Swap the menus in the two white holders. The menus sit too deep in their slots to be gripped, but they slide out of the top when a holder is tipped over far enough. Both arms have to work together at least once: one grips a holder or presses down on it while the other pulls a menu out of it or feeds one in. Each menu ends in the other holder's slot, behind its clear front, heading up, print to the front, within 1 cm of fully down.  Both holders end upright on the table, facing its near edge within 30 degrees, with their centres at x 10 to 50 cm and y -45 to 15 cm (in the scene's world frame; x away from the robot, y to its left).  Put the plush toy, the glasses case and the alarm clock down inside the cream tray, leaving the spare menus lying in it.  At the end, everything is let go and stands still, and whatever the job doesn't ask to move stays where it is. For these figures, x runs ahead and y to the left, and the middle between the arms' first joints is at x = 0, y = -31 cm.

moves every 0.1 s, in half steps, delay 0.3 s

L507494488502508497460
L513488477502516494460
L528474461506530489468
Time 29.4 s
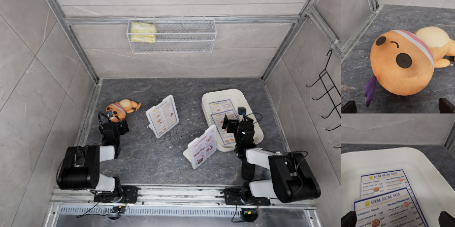C558 R582704368509533594600495492094 L419715367475546585596503527094

L540462458510540487489
L559464457509550485494
L572472460505554484500
L583478465504558482500
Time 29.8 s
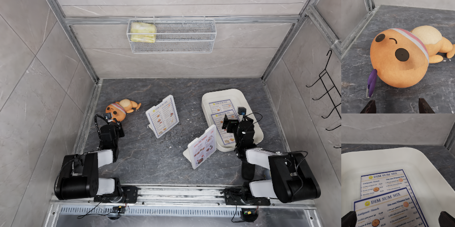C558 R582704368509533594600495492094 L420712362482544588598499521047

L590480469504558482500
L593484471504558482500
L595482472504558482500
L595476475505558484500
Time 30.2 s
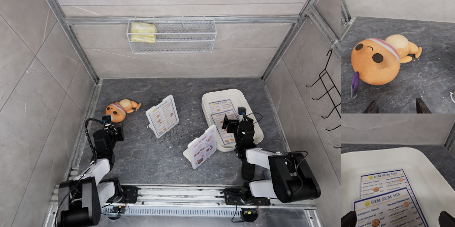C558 R582704368509533594600495492094 L427705358503539592600491501044

L598470478506558482500
L600464482511558483500
L597458486512556484500
L572458495513542487500
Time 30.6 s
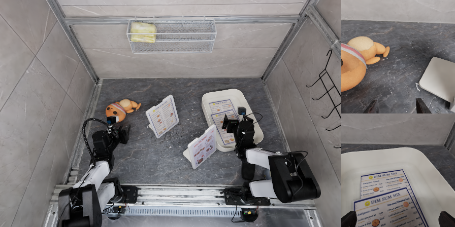C558 R582704368509533594600495492094 L441702354533535588594480473044

L558452500515534487500
L552450502517530488500
L550454504516528489500
L544454506515524491500
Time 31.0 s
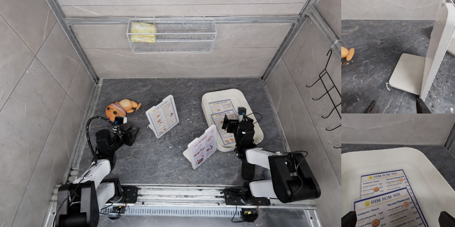C558 R582704368509533594600495492094 L453701351555531578583474452044

L535456507515520491500
L529460505513518493500
L526464505512516494500
L525464504512516494500
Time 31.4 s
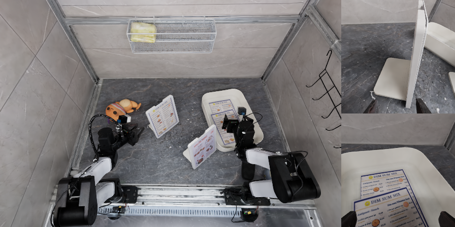C558 R582704368509533594600495492094 L460699351565526571576471441044

L526466505512514494500
L525468504511514493500
L519470505509512495500
L511470506510508497500
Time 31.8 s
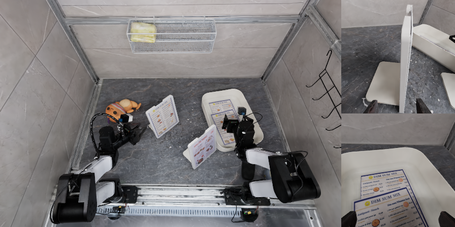C558 R582704368509533594600495492094 L463697351570523568571471436044

L508472506510506497500
L507476508510504497500
L506476505508504499500
L506478505508504499500
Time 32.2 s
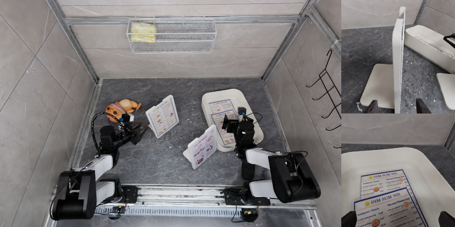C558 R582704368509533594600495492094 L465696350573521565568470434044

L506480505507504498500
L503486502
L502492501
hold
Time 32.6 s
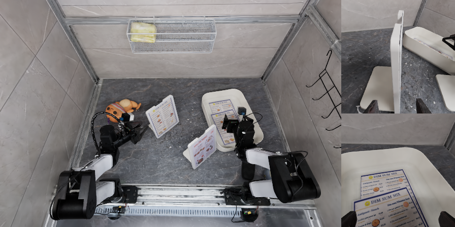C558 R582704368509533594600495492094 L465694351573519565568471432044

hold
hold
hold
L509506512501500498500
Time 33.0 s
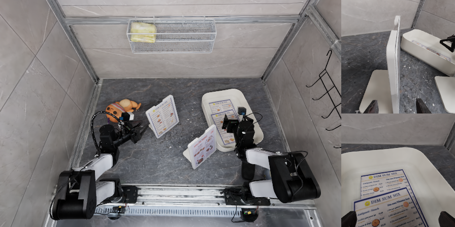C558 R582704368509533594600495492094 L465693351574517564567472431044

L517510524502500497500
L530512533506502495500
L534506541512500491500
L534496544516498492500
L531488542519496492500
L521480534519494492500
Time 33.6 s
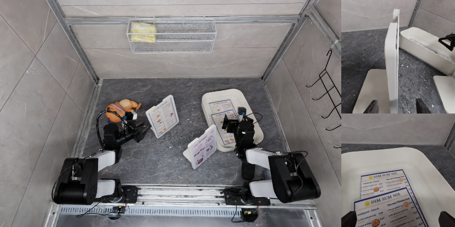C558 R582704368509533594600495492094 L470697354577518561563469429044

L514482528516494492500
L504486518511492496488
L497488513507492498488
L495492506506494499493
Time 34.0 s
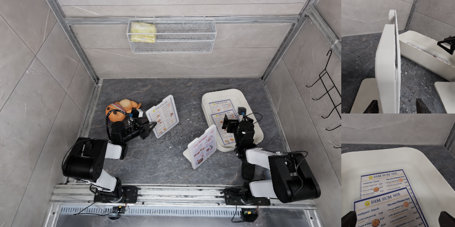C558 R582704368509533594600495492094 L476698358579512560560470426044

L495496506503494500500
L494498505503494500500
L494502505
L495504504500496500491
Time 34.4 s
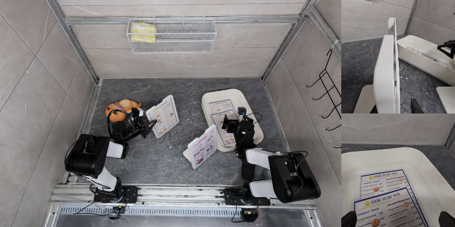C558 R582704368509533594600495492094 L477697360579508560560471425032

L496506502497496500491
L497506500497498500495
L498506499
L500506497
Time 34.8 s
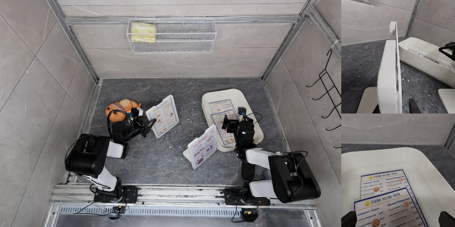C558 R582704368509533594600495492094 L476696360578507562561473426028

L500506497
L500506497497500500476
L500504497497500500476
L500506497497500500487
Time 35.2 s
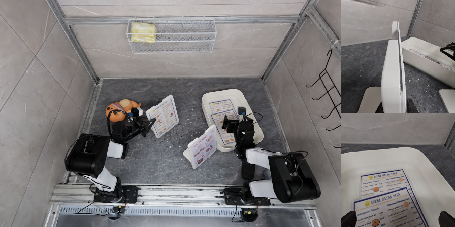C558 R582704368509533594600495492094 L476696361578507563562472426024

L500506497497500500487
L500506497497500500487
L500486497
L500464497
R495492496499498507486 L502436497502500507490
R488482493497496513486 L504410501511500511490
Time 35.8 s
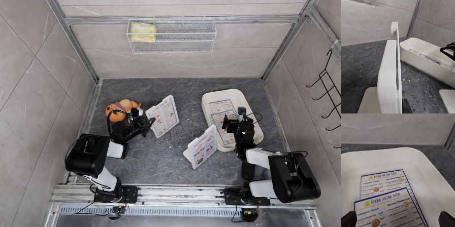C558 R582704368509533594600495492094 L476696361578507563562473426014

R486478492498494516493 L506406505519500512490
R476456489498490529500 L509390512535502520490
R467444484494486541500 L510378513549500528490
R456434481492484549500 L513374513559502535490
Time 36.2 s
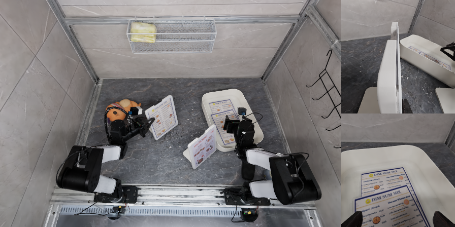C558 R582705368509535593600496492081 L475693359576513563564469429014

R454434477491482554500 L514368511566502539490
R452450473484482556500 L511376511568502540490
R452456470480480555500 L510382510568500540490
R448450472481480556500 L510384510571500540490
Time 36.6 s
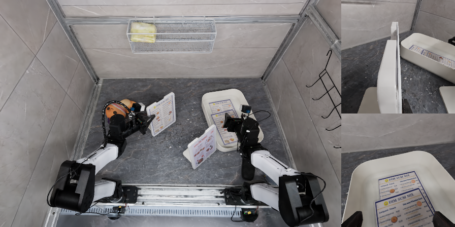C558 R577694365497535594599514498081 L477684359575519564566485427014

R447444471483480558500 L511380509573502539490
R444442471486480557500 L510372510576502539490
R442440470486480557500 L510366510579502539490
R441436472487480559500 L510362510582502538490
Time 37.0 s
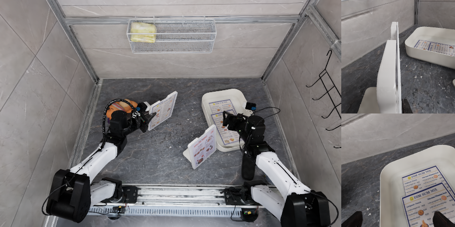C558 R570687362480538590592539504081 L479680359572524566565511425014

R438432472487480559500 L511360509583502537490
R437430474490480558500 L511360509583502537490
R434428474490480558500 L511358509583502537490
R430424473491478557500 L510356510584502535490
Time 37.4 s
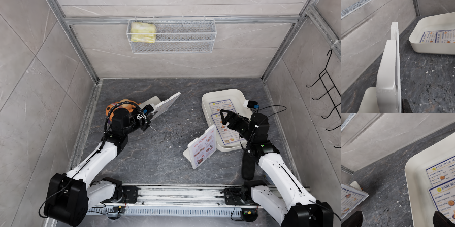C558 R563680358463536586578563507081 L480676359568527568558537427014

R430418476493478558500 L508352509585502534490
R430414479496480558500 L508350509585502534490
R449426484501486544500 L505356506574502522490
R450422486501486544500 L506354505575502521490
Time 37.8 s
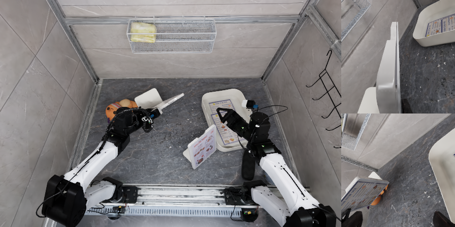C558 R555674355448531580558581506081 L482673359565528571544561435014

R446418488502486547500 L506352505578502523490
R453426492506488538500 L506356505571502517490
R448424492504486541500 L508348506575502518490
R465436496507492531500 L504352505567500509490
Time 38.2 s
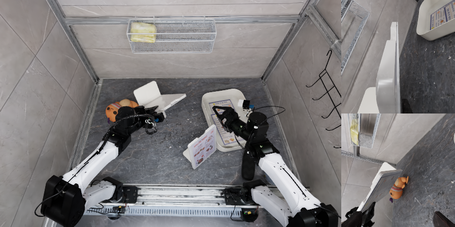C558 R547668353438522575538592504081 L484671360563528573530577444014

R450430496503488538500 L508350503570502514490
R463438499505492529500 L505354504563502506490
R476448502507494521500 L503356502560502501490
R468436503506494528500 L505352504565502505490
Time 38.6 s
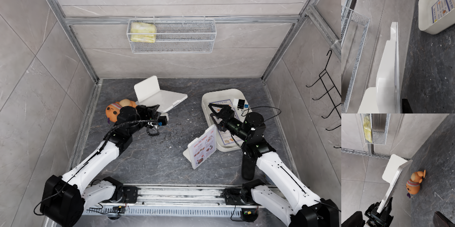C558 R540663352431513571522597503081 L485669360561527574518587454014

R472438501509494525500 L503354502562500502490
R474444500510496520500 L504354501558502497490
R492450501510500513500 L502356501553500491490
R475446509509500517500 L503352502556500496490
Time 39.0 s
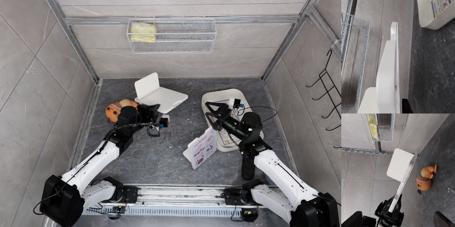C558 R535660352427508568512599501081 L485668360560527575509591460014

R475450509509498515500 L503352502558500494490
R479454507510498513500 L503352502555502492490
R496456505511502509500 L500356503551502489490
R499456502512502507500 L500356503551500486490
